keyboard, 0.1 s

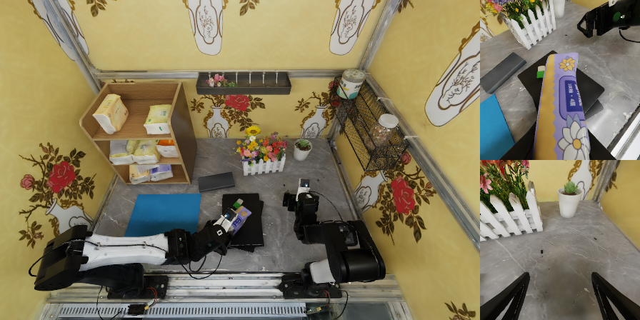R 246 812 481, 12 44 89, 99 -1 -12, 89. L -52 762 306, 46 64 62, 75 9 -66, 36. Camera 882, -1 77 64, 100 1 0

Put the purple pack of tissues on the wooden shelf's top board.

L> a9 f1 k1 j2 x6
